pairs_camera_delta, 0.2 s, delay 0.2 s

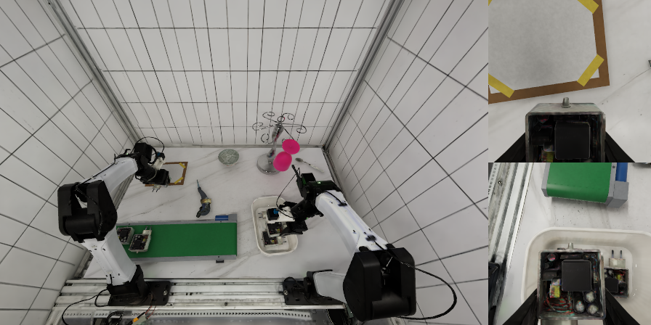R 136 237 669, -52 62 58, -16 -74 65, 59. L -398 91 865, 6 40 91, 99 6 -9, 59. Camera 800, 0 -65 -76

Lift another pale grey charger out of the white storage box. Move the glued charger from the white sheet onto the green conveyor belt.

R: position x=+0 y=-3 z=-8 rotation rx=+0.3 ry=-0.4 rz=-0.2 grip=-14 | L: position x=+11 y=+13 z=-49 rotation rx=+4.6 ry=-2.2 rz=-1.6 grip=-13
